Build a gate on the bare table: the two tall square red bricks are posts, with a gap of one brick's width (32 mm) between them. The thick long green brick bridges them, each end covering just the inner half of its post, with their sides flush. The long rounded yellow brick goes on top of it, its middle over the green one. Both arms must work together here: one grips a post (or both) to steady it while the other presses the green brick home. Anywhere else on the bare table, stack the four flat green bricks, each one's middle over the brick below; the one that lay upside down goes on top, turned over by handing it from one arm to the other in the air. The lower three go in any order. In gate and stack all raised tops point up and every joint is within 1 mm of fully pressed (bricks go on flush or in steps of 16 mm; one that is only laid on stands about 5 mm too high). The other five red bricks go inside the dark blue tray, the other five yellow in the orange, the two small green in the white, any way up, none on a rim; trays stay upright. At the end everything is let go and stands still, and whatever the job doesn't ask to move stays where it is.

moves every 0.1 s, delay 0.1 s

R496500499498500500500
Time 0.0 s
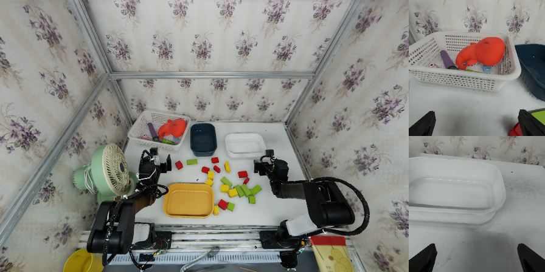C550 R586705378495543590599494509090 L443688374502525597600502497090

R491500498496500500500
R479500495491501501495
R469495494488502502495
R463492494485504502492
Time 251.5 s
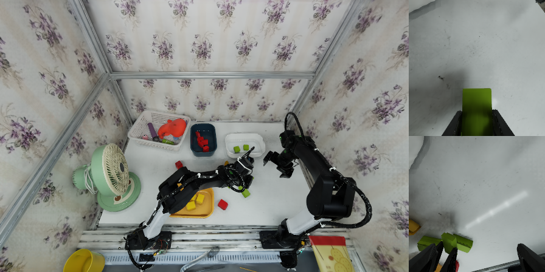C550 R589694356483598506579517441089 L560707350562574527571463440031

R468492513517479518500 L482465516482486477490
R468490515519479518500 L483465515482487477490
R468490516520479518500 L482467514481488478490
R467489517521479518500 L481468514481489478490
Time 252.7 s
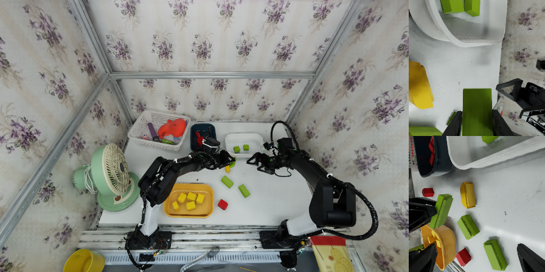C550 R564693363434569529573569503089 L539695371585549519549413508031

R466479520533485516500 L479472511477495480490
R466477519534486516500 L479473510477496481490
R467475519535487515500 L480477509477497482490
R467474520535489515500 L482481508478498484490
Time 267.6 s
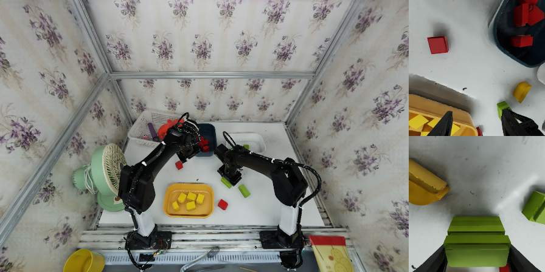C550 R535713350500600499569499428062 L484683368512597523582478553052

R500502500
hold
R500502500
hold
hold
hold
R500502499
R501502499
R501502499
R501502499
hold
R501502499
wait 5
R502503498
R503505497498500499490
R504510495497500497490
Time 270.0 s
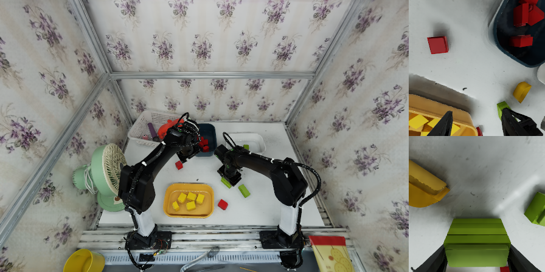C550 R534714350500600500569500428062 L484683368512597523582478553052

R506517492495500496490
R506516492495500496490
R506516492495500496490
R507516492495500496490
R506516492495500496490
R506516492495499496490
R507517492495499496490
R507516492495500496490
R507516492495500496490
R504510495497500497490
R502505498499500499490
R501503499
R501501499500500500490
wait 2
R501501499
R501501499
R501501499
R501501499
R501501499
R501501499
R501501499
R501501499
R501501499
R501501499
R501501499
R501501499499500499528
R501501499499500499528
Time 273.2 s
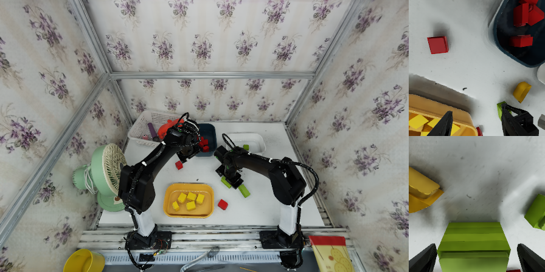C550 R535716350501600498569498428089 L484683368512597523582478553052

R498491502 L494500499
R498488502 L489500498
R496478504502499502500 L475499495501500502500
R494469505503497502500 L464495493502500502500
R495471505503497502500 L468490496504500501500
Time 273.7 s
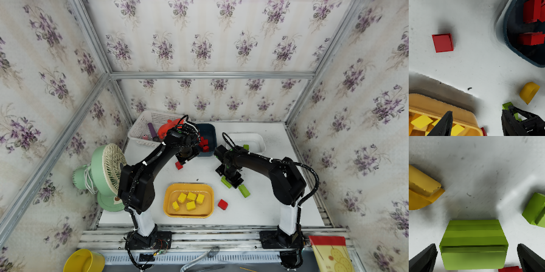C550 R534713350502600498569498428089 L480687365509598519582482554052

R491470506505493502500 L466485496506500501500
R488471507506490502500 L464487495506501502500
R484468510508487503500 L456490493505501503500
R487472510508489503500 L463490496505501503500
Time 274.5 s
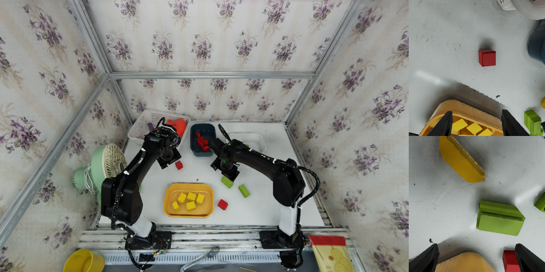C550 R526702354496600507582507443084 L457686360505598521582484556052

R480494515510484501494 L464490495505503504500
R473496520512481501494 L462490494505503504500
R475497519511484502500 L468492495504502504500
R471497520513482502494 L476491497504502503500
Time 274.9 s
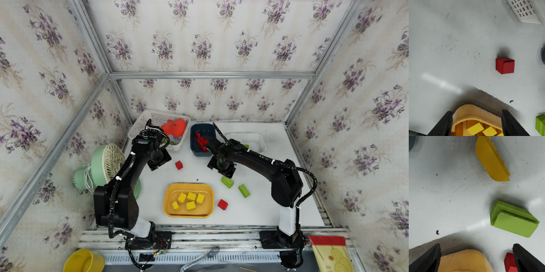C550 R520701357494599513590511457079 L445685358502597522581485556052

R469497521514480502494 L484491498504503503500
R461496524517476503490 L488493498504502502500
R457495525518475503493 L490492499504501501500
R455494524519474503490 L494491501504501501500
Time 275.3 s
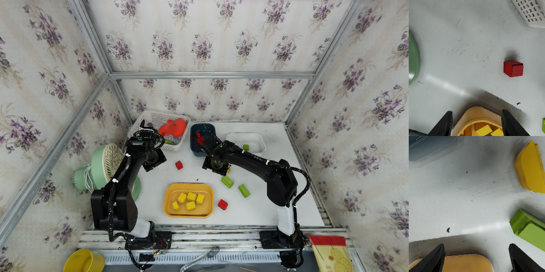C550 R512702360489597521596515478067 L442685357501597522583486554052

R454492524520475503493 L495491502504501501500
R453493523521475502491 L496491502504500501500
R453493523521475502495 L496491502504500501500
R452494522522475502494 L496492502504500501500
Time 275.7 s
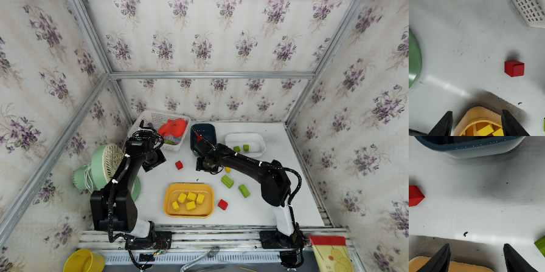C550 R500702363482593531598517505056 L442685357501597523583486554052

R451494521522476502500 L497494502
R450495519523476502495 L498497502
R449495518524477503500 L499499502
R461493516519483503500
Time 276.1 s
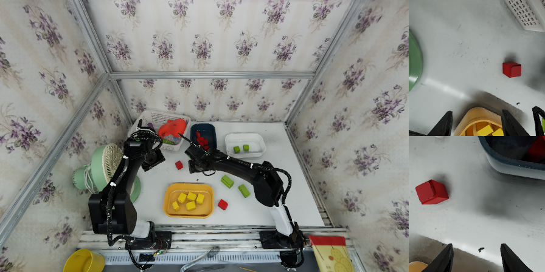C550 R488705366474588540594513532050 L442683358501597526583485553052

R465493515518486503500
R468493515517488503500
R467494514516488503500
R471494511514490504500
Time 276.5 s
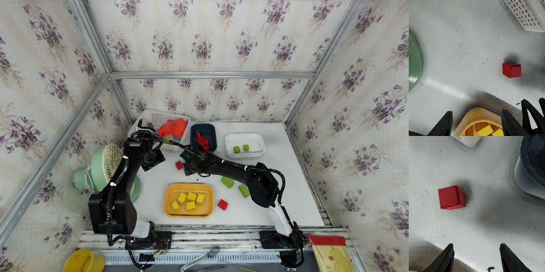C550 R480706367469583546589507546050 L441683358501597526583485553052

R474492511513491504500
R477490511512493505500
R479493510511494504500
R480496508510495504500
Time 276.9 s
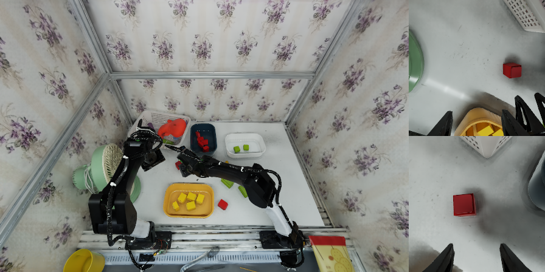C550 R476706368465579550584504554050 L441683358501597526583485553052

R481498507509495503500
R481497506509495503500
R482497507509495503500
R485495507507497504500
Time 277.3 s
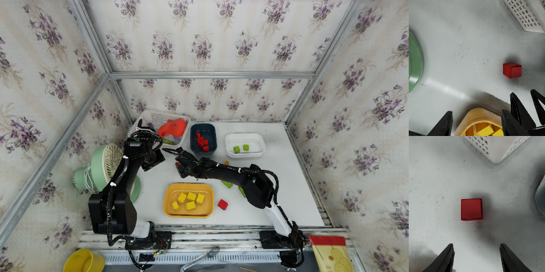C550 R473707368463577551581500558050 L441683358501597526583485553052

R488494507506498504500
R490493507505499504500
R491494507505500504500
R491494507504500504500
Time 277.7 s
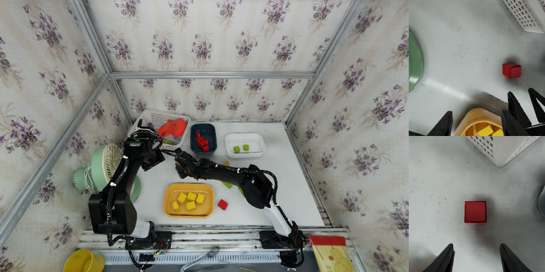C550 R472707368462577552581499559050 L441683358501597526583485553052

R491494507504500504500
R492495505503500504500
R494495504503500503500
R495495503
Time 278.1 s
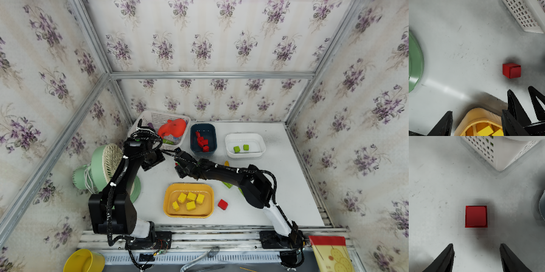C550 R470707369460574554581500559050 L441683358501597526583485553052

R497497501
hold
hold
hold
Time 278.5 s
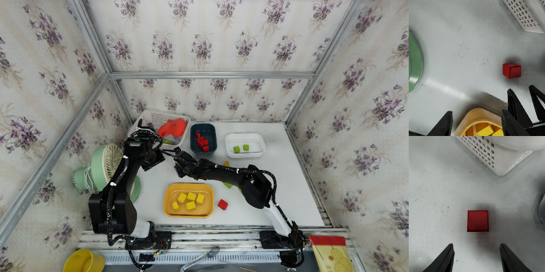C550 R470706369459573555581500559050 L441683358501597526583485553052

hold
R498505505
R495511510
R493516514
R493518514
R494515513
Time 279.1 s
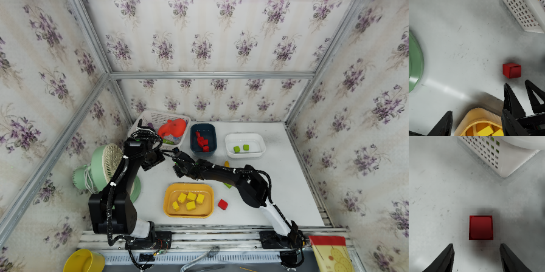C550 R466711371460573555580499560050 L441683358501597526583485553052

R496510513
R497506512
R498503510
R498504508
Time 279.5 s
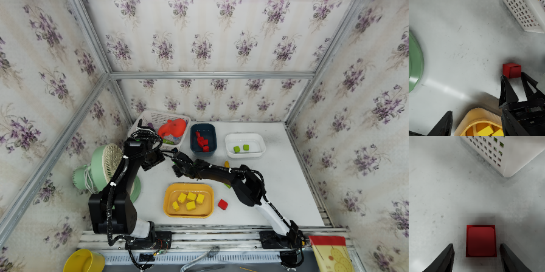C550 R465714374460573556580499559050 L441683358501597526583485553052

R498505507
R497506507
R497507508
R498505506
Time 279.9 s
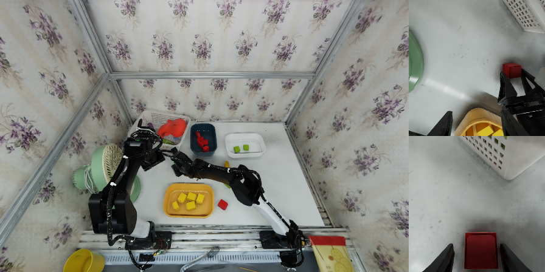C550 R464715376460573556580498559050 L441683358501597526583485553052

R500503504
R501502503
R501501503
R501501503
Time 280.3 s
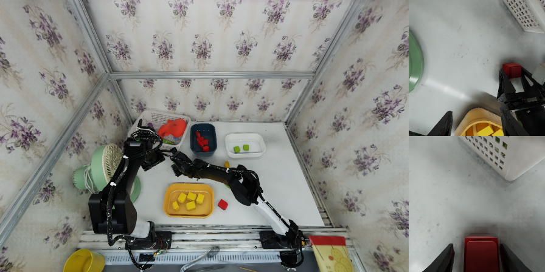C550 R463716377460573556580499559050 L441683358501597526583485553052

R502501502
R501501501
hold
R500501498
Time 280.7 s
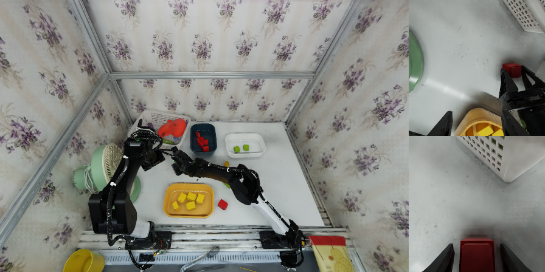C550 R464716377459573555580500560050 L441683358501597526583485553052

hold
hold
R500501499500500499460
R501501499500500499460
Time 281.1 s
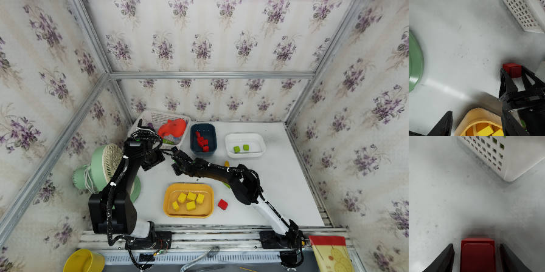C550 R464716377459573555580500560031 L441683358501597526583485553052

R500501499500500499469
R501501499500500500470
R501500500500501500470
R501496500
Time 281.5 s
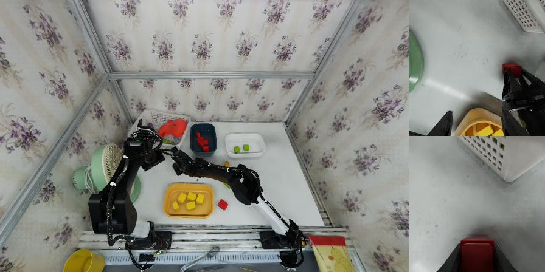C550 R464716377459573555580500560031 L441683358501597526583485553052

R502491500
R511478500499503499490
R521466501498506499490
R533459500498509499490
R543453502498512500490
R548451504499514501490
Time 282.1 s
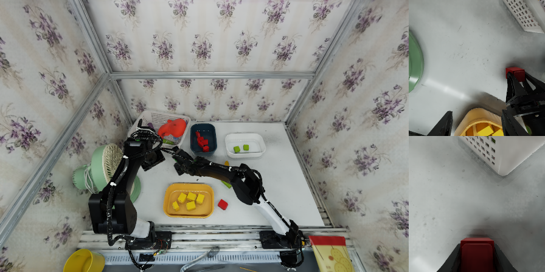C550 R470712376464576553582499557031 L441683358501597526583485553052

R538459505500512502490
R539466503500512501490
R542472501499512501490
R548472500498514500490
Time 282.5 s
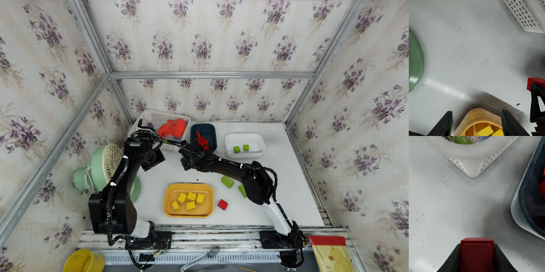C550 R481704377470577556587499549031 L441683358501597526583485553052

R540470502500512501490
R541468503501513502490
R544472501501513502490
R551476500500514501490
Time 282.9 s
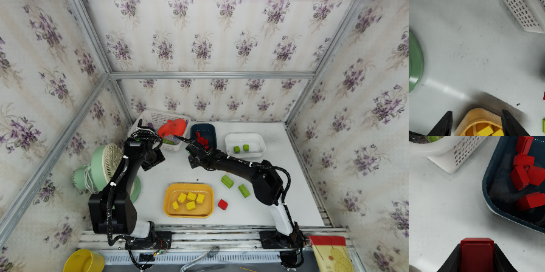C550 R492700377476579557592499540031 L441683358501597526583485553052

R543477501501513501490
R543479502502513501490
R545482500502513501490
R551485499502514501490
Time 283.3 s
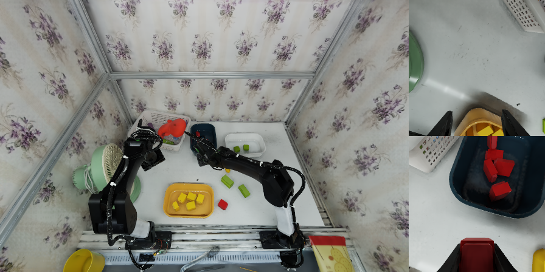C550 R504697377483580558595499530031 L441683358501597526583485553052

R544483501502512502490
R543483503504512502490
R543485502504512502490
R549488501504514502490
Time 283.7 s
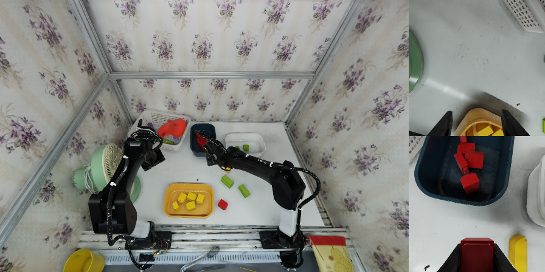C550 R518697377490580559598498521031 L441683358501597526583485553052

R540487502504512502490
R540488503505513503490
R541491503506513503490
R547495501506514502490
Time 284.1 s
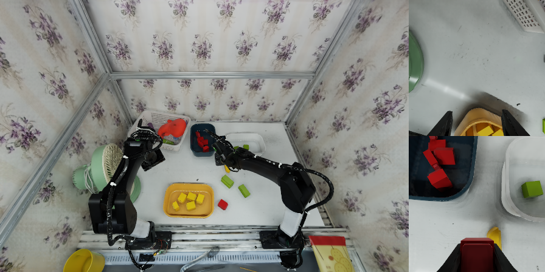C550 R530698377496580559599497510031 L441683358501597526583485553052

R540493503506512502490
R538494504507512503490
R538497504507512503490
R544502503507513502490
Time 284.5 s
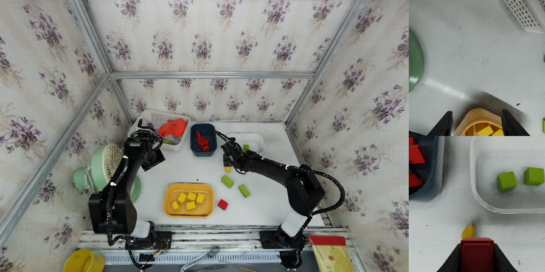C550 R542701377503580560600496500031 L441683358501597526583485553052

R537499504507512502490
R535499504508512502490
R535501505509512503490
R538503504509512503490
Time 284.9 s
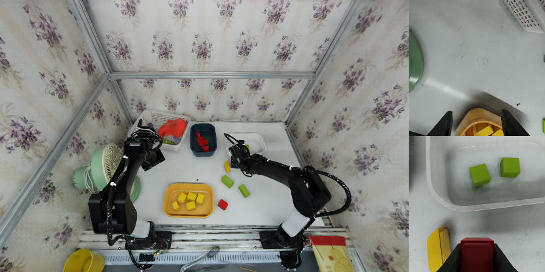C550 R553706377509579561599496490031 L441683358501597526583485553052

R535501504509511503490
R527499505509510503490
R520497506509508503490
R517497505508507502490
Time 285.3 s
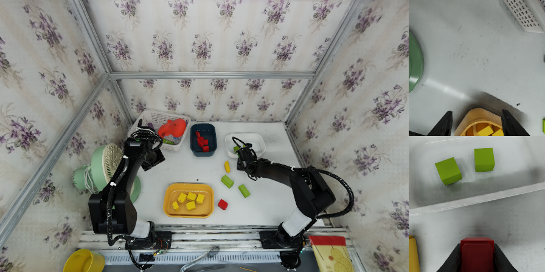C550 R563711377514577562598497482031 L441683358501597526583485553052

R516497504507506502490
R514497503506506501490
R513498502506505501490
R512498501505505501490
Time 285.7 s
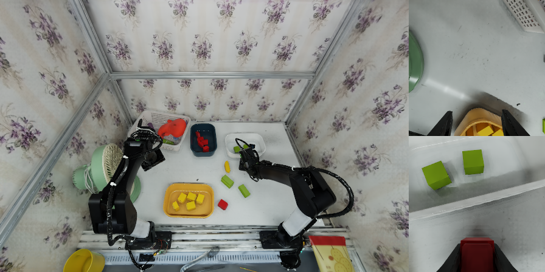C550 R566712378515576564598499479031 L441683358501597526583485553052

R511501500504504500490
R509502500504504500490
R508503500504504500490
R507502499503503500490
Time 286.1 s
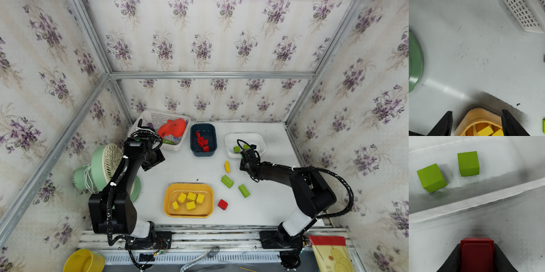C550 R567713378515574565597500478031 L441683358501597526583485553052

R507501499502503499490
R507500499502503499490
R507500499502503499490
R507500499502503499490
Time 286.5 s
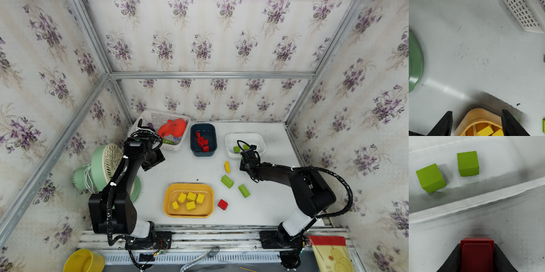C550 R567714378515574566597500477031 L441683358501597526583485553052

R506500498501503500490
R504499499
R502498500
R501498500
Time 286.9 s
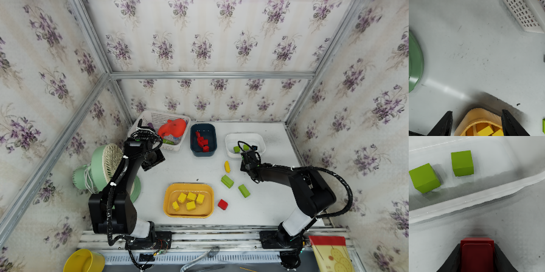C550 R569714378517573566597499475031 L441683358501597526583485553052

R500498500
R500498500
R499498500
R499498500
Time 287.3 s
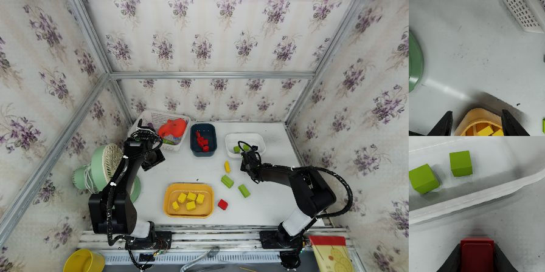C550 R569714378518573566597500474031 L441683358501597526583485553052

R499498500
R499498500
R499498500
R499498500
R499500500
R500502501
R500504501
R499506500
R500507500
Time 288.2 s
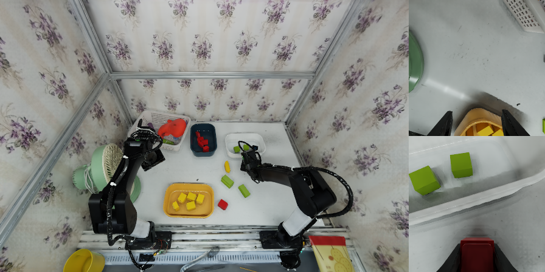C550 R569714378517573566597500474031 L441683358501597526583485553052

R500508500
R500508500
R500509500
R500510500
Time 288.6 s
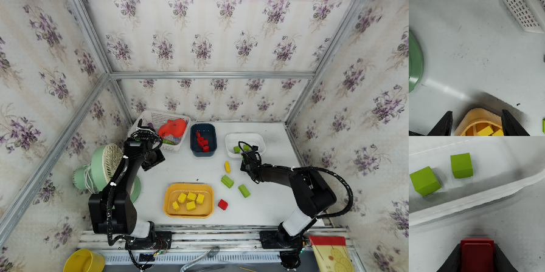C550 R569714378517572567597501474031 L441683358501597526583485553052

R500510500
R500510499
R500510499
R501511499497500499490
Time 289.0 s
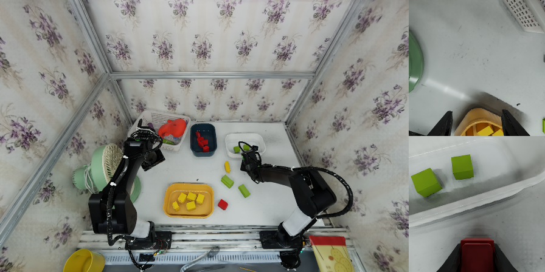C550 R569714379517572567597501474031 L441683358501597526583485553052

R501509499
R500505499
hold
hold
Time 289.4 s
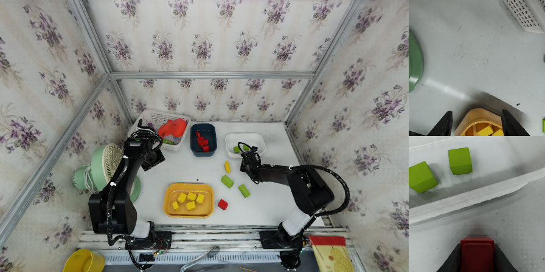C550 R569716378518573566597500474031 L441683358501597526583485553052

R500501500500500500527
R500501500500500500527
R500501500500500500524
hold
hold
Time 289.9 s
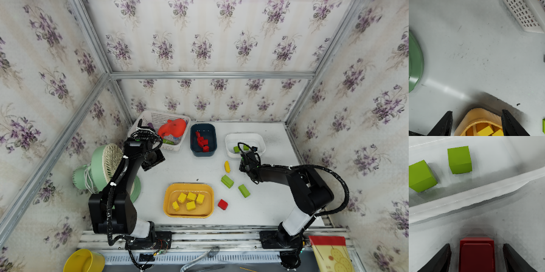C550 R569716378518573566597500474057 L441683358501597526583485553052

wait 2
R499497498
R498495495
R496486487498498499500
R495477479496497498500
R493468470490493496500
R491464466485489495500
R491468466480486493500
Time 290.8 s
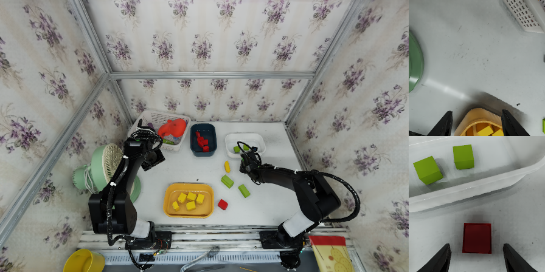C550 R567709372516577562598497478057 L441683358501597526583485553052

R491475464476483493500
R491484458473480492500
R492489454472479493500
R491493451473478494495
